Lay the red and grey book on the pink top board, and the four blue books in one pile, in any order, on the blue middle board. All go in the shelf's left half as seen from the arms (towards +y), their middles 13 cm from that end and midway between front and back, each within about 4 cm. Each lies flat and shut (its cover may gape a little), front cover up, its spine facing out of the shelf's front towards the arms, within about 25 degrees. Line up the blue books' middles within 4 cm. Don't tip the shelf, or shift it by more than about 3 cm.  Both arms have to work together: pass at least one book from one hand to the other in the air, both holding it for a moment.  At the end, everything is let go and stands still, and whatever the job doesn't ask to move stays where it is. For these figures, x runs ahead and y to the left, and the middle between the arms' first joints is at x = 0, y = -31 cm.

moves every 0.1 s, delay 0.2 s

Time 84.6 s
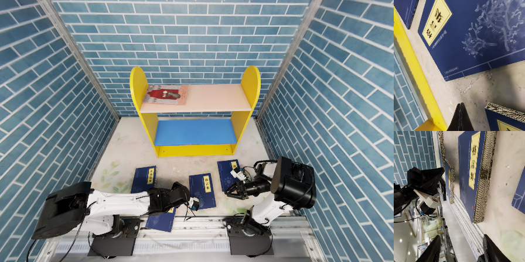C552 R539686296408538490538593503051 L486694304530577556464564432000

L496502499
hold
hold
hold
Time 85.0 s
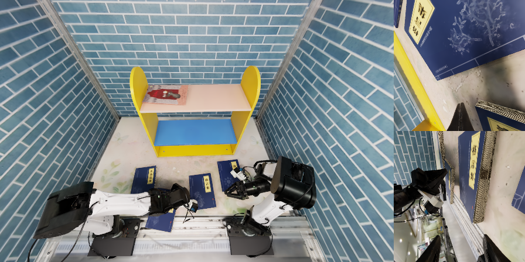C552 R539686296408538490538593503051 L484696303527580554461561431000

hold
L501499501
L501499501
L501499501
L501499501
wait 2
R491509504499501500500 L502502494
R483518507 L503506487
R476525511499502500500 L504510482
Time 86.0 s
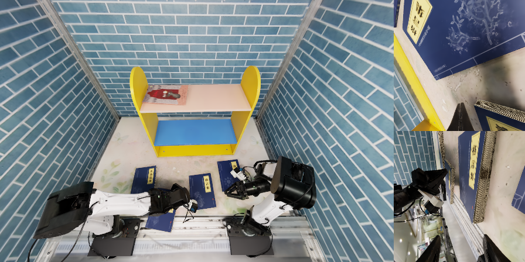C552 R539686296408538490538592503051 L483696303527580554461560430000

R474528513499505501500 L502513481501499499500
R479523513499506501500 L499514489502497499500
R484517511500507502500 L499513497503497498500
R487512509500506502500 L500513502503497498500
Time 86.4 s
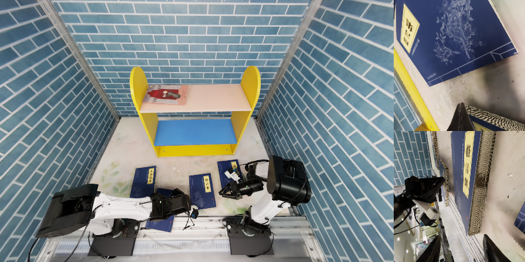C552 R533692297410541487540591504051 L485699297528581552459559431000

R488509506500505503500 L501513503503497498500
R487508505500504503500 L502508503503498498500
R487507505501503503500 L502503503503498498500
R482504504501503503500 L502499502502499498500
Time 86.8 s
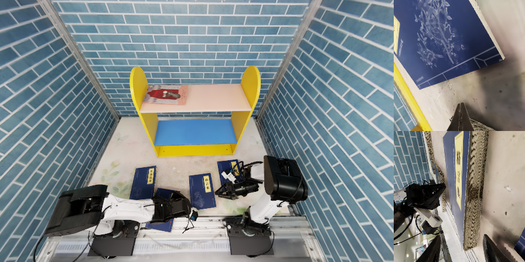C552 R529697298410541489541591502051 L484704296527581553460559430000

R478501504501503503500 L500499502
R479496505502503503500
R483492508502504504500
R486489509502504504500
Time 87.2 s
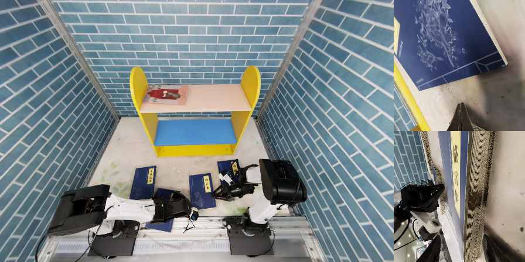C552 R524699296410542488542591501051 L485705296528580553461560430000

R486488507501503504500
R486487505501502505500
R486488504501502505500
R487484503500502505500
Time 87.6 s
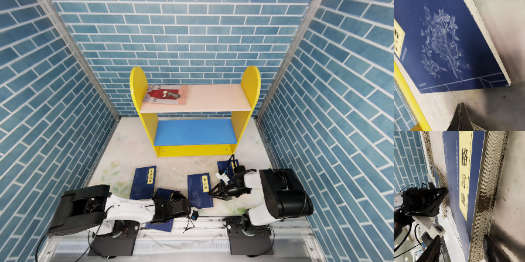C552 R521697297410543490543590502051 L485704297528579554461561431000

R487479503501502504500
R486475503501501504500
R486475502501501504500
R483483501500501504500
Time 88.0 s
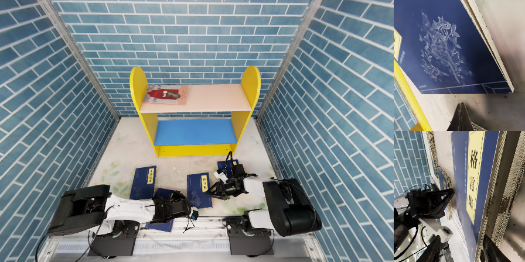C552 R517693297410543491543590501051 L485704297528579555461561431000

R481489501500501503500
R478495502
R477496505502502502500
R484498509504502502490
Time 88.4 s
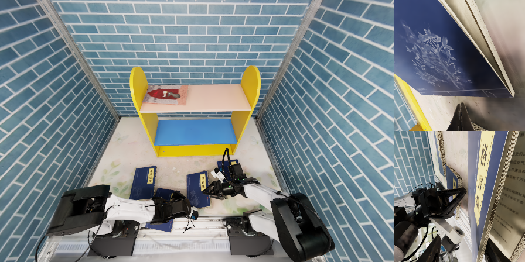C552 R513688296410541489542591499051 L485704297528579555461561431000

R492499512505503503490
R497500513506503503481 L495492499500500500514
R499503510506502503486 L490483499500500500509
R500504508506501502478 L486475499500500500512
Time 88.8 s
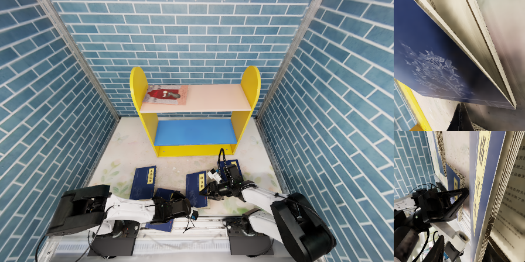C552 R509688295410541489542591497038 L484704297528579555461561431001

R501504508506500502485 L482471498
R501504508507500502479 L486469498502507498515
R501504507507500503486 L488469499505513496512
R499497507508499503500 L492469499507519493518
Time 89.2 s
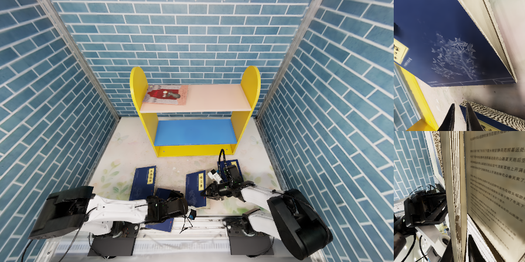C552 R509691295410542489542590495009 L482697296531577555464563432016

R499491506508499503500 L499467499508522491512
R499476504508499505500 L505465500508524489516
R501463504508499506500 L510464500509526488510
R503452502507499507498 L510466500509527487515
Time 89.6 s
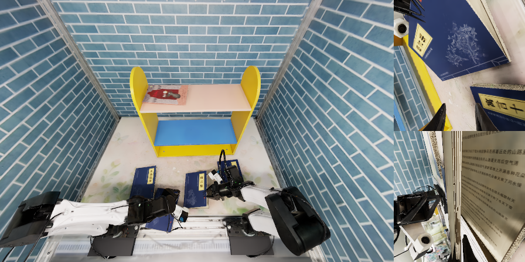C552 R510691295410542490543590494002 L478688296544571555459570442039

R503449500505498508498 L510470499509526488510
R502458496503497508498 L511476497508522490505
R500473494502496507498 L512477496508524489508
R499485496502496506498 L511476498509525487508
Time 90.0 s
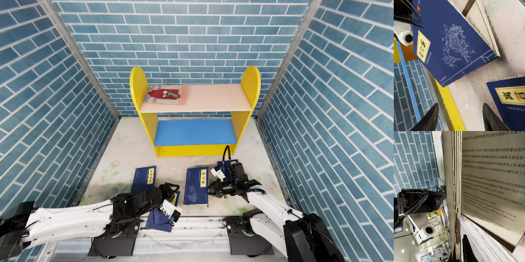C552 R512680296409540494541591497002 L478680298560562550457578455056

R497488500504496506498 L508477501510527484510
R497487503506497506498 L510476500511530482506
R496487505506497506498 L510480499512532481507
R496486505506497506498 L511481498513532481500
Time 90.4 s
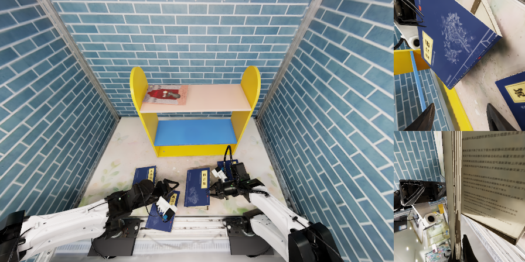C552 R513678294409540492540591494002 L477678300572555542457583465067

R496487506506497506498 L512481494512528484500
R497490505505498505498 L513479493512524485500
R498495503504499503498 L512478494512521485500
R499498502503500501498 L507484497511518487500
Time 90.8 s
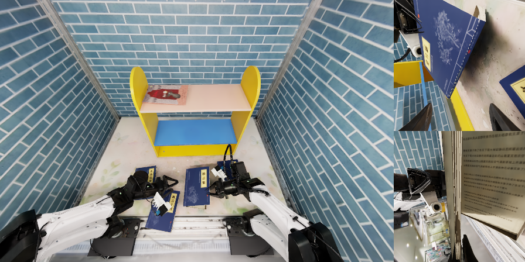C552 R512675294407537491537593497002 L476679303584545529460589476072

R499499502 L504488498510516488500
L504487498510516488500
L504487498509515489500
L504485497508512491500
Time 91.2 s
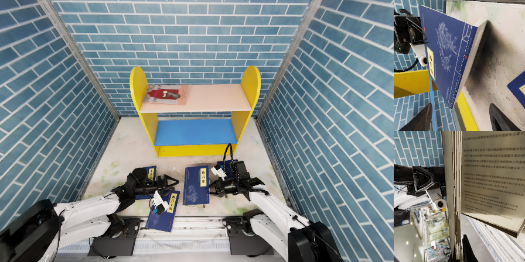C552 R511674295407535491535594500002 L477680304590538521465592485072

L504484495508510492500
R501502500 L504485495507508494500
R501503500 L503488496505506495500
R501503500 L502491497503505496500
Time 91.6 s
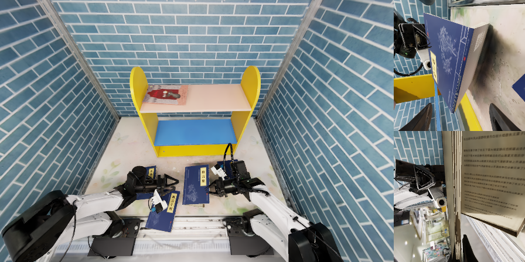C552 R511674295406534492534594501002 L478679304593532516469595491072

R500503499 L501491497503505497500
R501503499 L501493497502504497500
R501503499 L501495498502503498500
R501503500 L501496499
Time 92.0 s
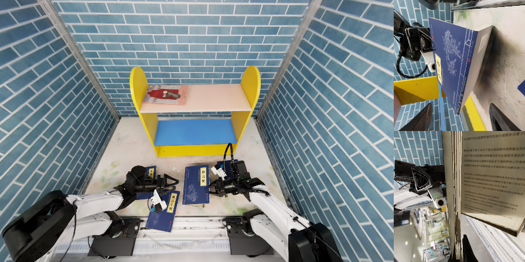C552 R511674295406534492534594500002 L478677303594530514471595494072

R501503499 L500498501
R501503499
R500503499
R500503499
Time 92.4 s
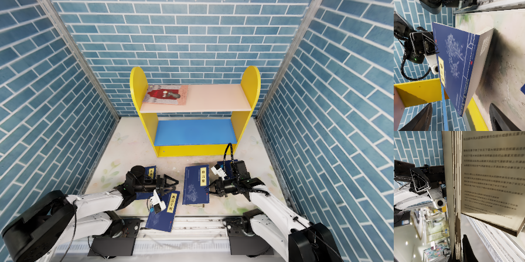C552 R511674295406534492534594500002 L478676303595528512472596496072

R501502499
hold
hold
hold
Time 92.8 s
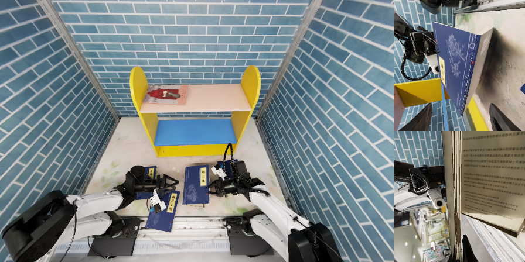C552 R511674296407535492535594500002 L478676303595528512473596496072

L514504505500499498500
L528509509500499496500
L528507509501499495500
L533501513503498492500
L537491517507497488500
L532492515505497490500
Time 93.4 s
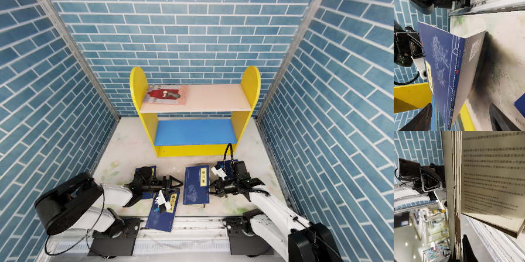C552 R512674295407535492535594500002 L484683303595530509471595492072

L519490511504497492460
L507484507504496493460
L504487504502497495465
L503493502501498497486
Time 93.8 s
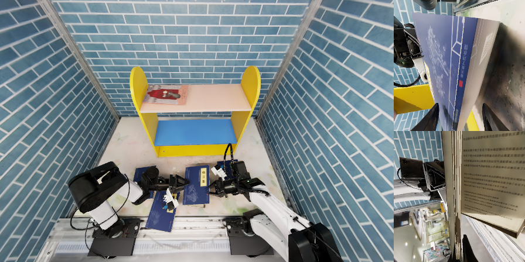C552 R512675295407535492535593500002 L491684307597523511477597496044

L503495501500499498493
L502497501
L502497500
L502497500
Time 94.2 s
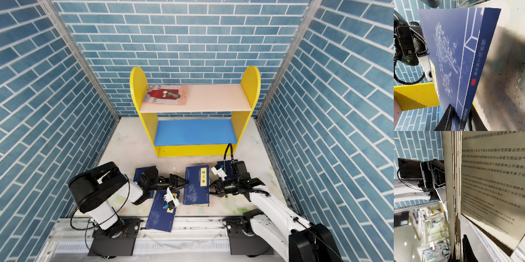C552 R512674295407535492535594501002 L492682307597521512480598496020

R500501500499500500520 L502497500501500499480
R501500500499500500520 L502497500501500499480
R509500500500499501515 L501500500500500500488
R513492501503498504500 L498512497496500505494
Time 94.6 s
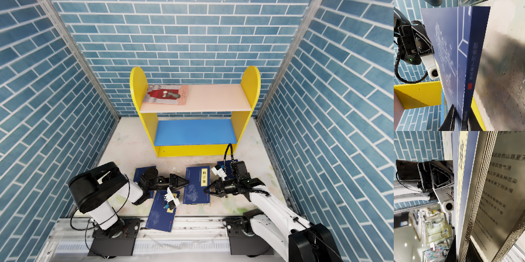C552 R512676295407537493537593498014 L493680308598517513483599498010

R526491501503498503500 L497510498496500505494
R536491499504498502500 L495510498496500506495
R530489495504496503500 L494509497496500506495
R516489487504494504500 L495497487497495504495
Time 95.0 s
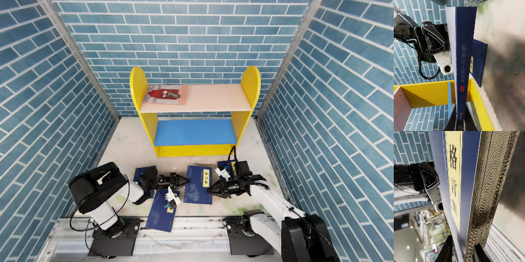C552 R518677297407537494538593496022 L494678308598515514485599500005

R504491482502493503500 L497482477499489502496
R499493485499495502500 L498471470500486501495
R499494491497497501500 L496466474499481501495
R500495494496499501500 L493470484497475502495
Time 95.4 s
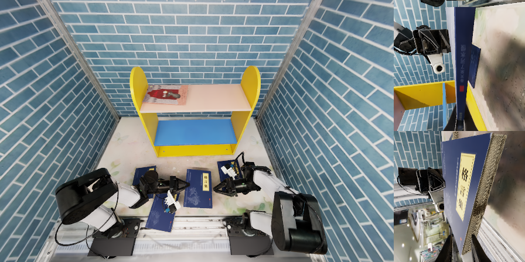C552 R524675297407535494535594503022 L494677302597521516480598496005

R500496495496499501500 L490484492495475504495
R500497497496500500500 L487486500495473505495
R500499497496500500500 L486482507496470505495
L484475518497467504495
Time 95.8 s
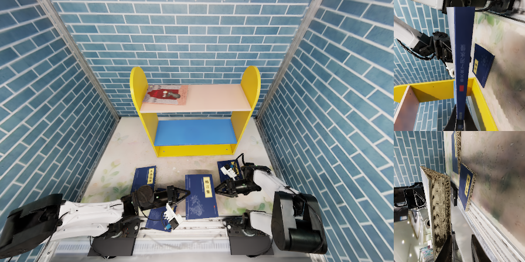C552 R524674295406534492534594504022 L495665291594520529481598494005

L483465527498465501495
L478469542499465501495
L475474549499466501495
L479481541499474500495
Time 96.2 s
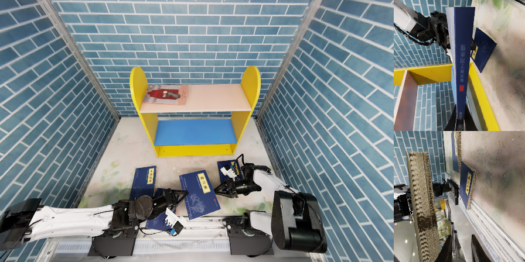C552 R524674295406534491534594501022 L492659291583525550478597487005

L479481542499477499495
L481480544500479498495
L482478546500480497495
R487503499500497501520 L483476547500480497495
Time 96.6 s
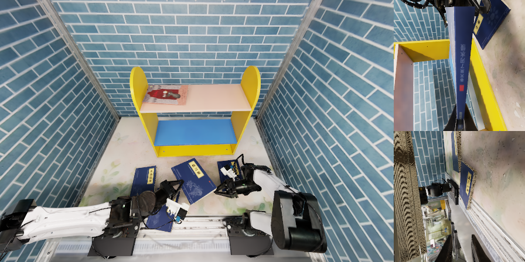C552 R524674295406534491534594501022 L486656302567530568478596481005

R474506497500495502520 L483476546501481497495
R465508496501493503511 L483475545501481497495
R462509498501495505516 L483477546501481497495
R461508504501497506516 L484478547501480497495
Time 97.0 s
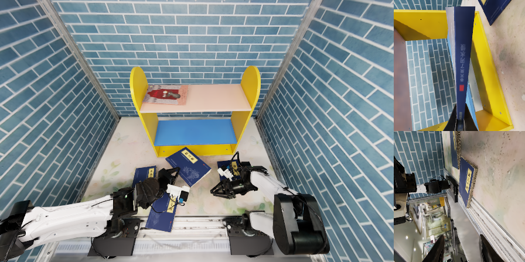C552 R519676293408535485535594502041 L481653316552532579480595475005

R461505507501498507509 L485479546502481497495
R459502510502497508511 L485480547502481497495
R456499512504497508511 L485480548502480496495
R457500510505497508506 L485480547502480496495
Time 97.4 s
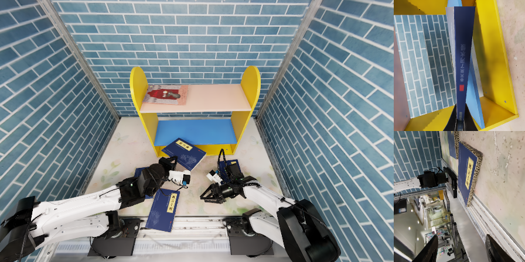C552 R508681288409533476534594500059 L477651329536534587482594471005

R463501509507500507500 L486482547503480496495
R469502510509503507500 L486484548503480497495
R474502510510504507500 L486486547503480497495
R482498510510504506500 L487487548503480497495
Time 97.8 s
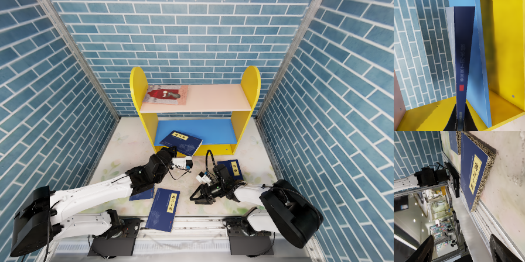C552 R497685287410530468532595497067 L474650343520535592487594467005

R488492511510504506500 L487488547503479497495
R493489510510504506500 L488488545504480498495
R495491507509503505500 L488488533504484498495
R496493505508502505500 L487489528504486498495
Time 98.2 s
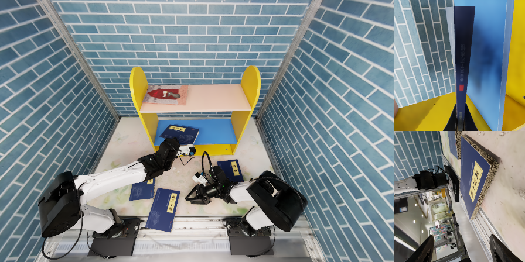C552 R493687288409529469531595498067 L473651357504536593491593465005

R497494504508501504500 L487489524503487498495
R498494503507501504500 L489488526503487498495
R498495503506501503500 L489489523503488498495
R499495502505500503500 L488490519503489498495
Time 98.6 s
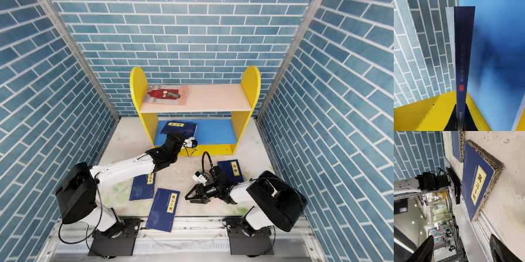C552 R492686289409529472530595500067 L472651365494535593494593464005

R499496502503500502500 L488491516503490499495
R499496501 L488490515503491499495
R500498501 L489490515503491499495
L489489515504491498495
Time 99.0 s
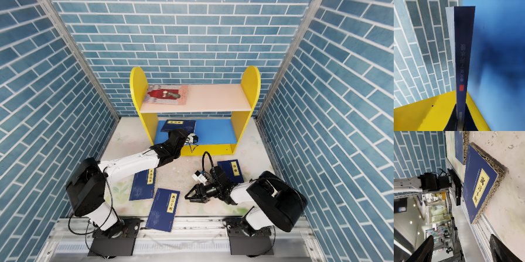C552 R492685289408528473528596504067 L472652369488536593496593464005

L489489515504492498495
L489490512504493498495
L489489509503494499495
L490488507503494499495
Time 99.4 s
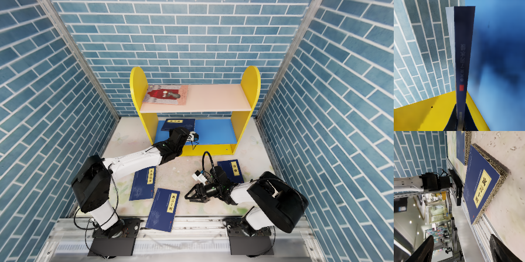C552 R491685289408528473527596505067 L472652372485536592498593464005

L490487507504495498495
L490488506504495498495
L490489506504495498495
L492489505504495498495
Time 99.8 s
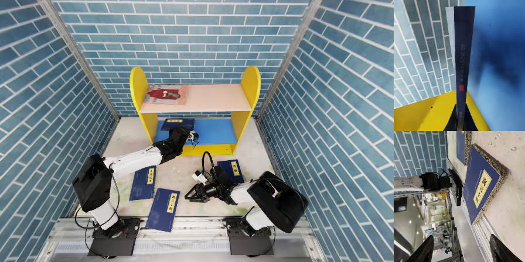C552 R491685289408528473527596505067 L471652373484536592498593463005

L495490504503497498495
L499492503502499498495
L500495501
L501497501
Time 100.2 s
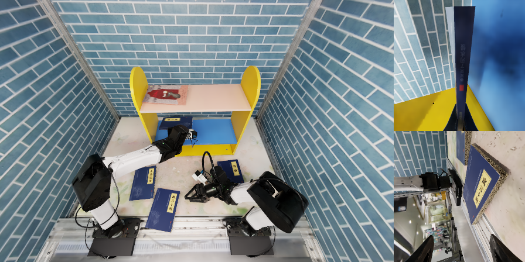C552 R492685289408528473527596505067 L469650374480534592500594465005

L501498500
L501498500
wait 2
L497503498493498501495
L492506495486495501495
L492516495486495502495
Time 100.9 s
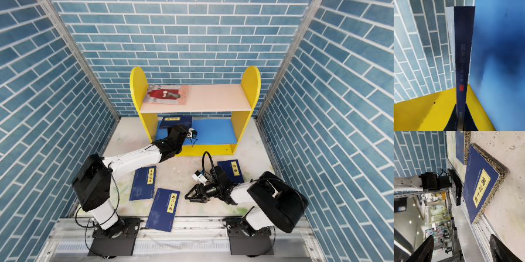C552 R492685289408528473528596505067 L469649374480534592501594466005

L492533494486497504495
L493548491487499506514
L495550491488500507506
L496547491491501506514
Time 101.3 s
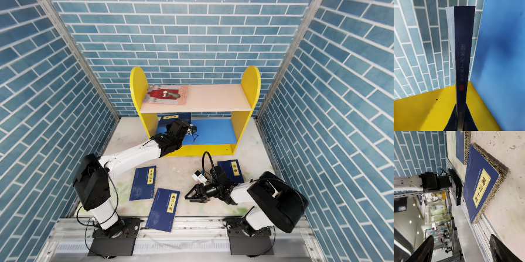C552 R492685289408528473528596504067 L468646375477538589506592462006

L497545491492501505507
L498545492493502505517
L499543493493502504511
L500536486492502504508
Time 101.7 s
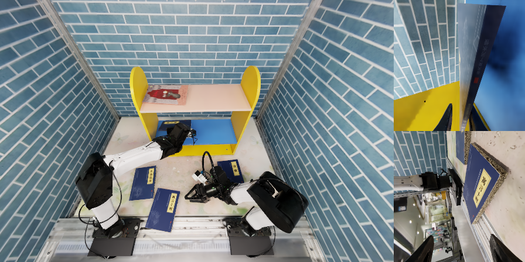C552 R492685289408528473527596505067 L467654374475541588505591459023

L501529479489502503500
L501525472487502503500
L500523467485502504500
L501514456487503504500
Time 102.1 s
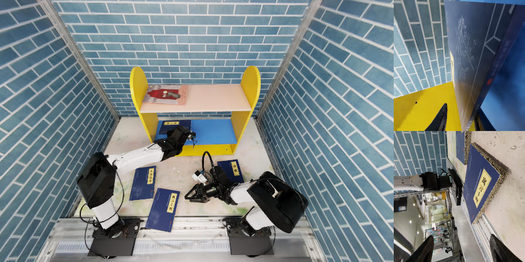C552 R492685289408528473527596505067 L466658373475543587506590457033

L500504449490503504500
L498497444493502503500
L487512444487506506500
L476529447481510509500
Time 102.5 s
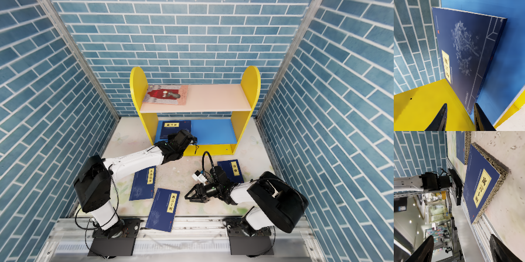C552 R492685289408528473527596505067 L469658363478548585507587452033

L474535460481509510500
L476538459478513509491
L478539458476516509491
L479537462478515509495
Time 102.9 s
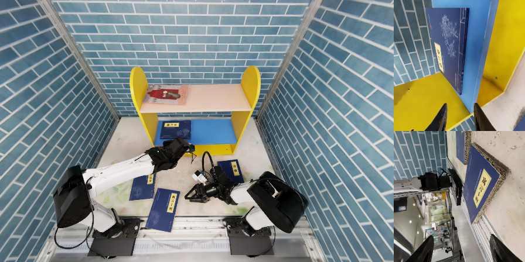C552 R492685289408528473527596505067 L466658351483554582504584445032

L479537459477516509495
L479539456476518509495
L480539460478516510500
L478539456476517510495
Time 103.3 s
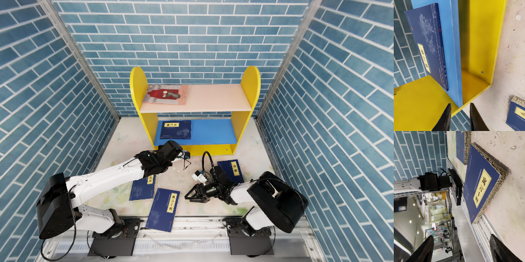C552 R492685289408528473527596505067 L462662344492565576497576435022

L479540454475519509495
L480539457477516509500
L478540453476518509495
L478541450474519509500
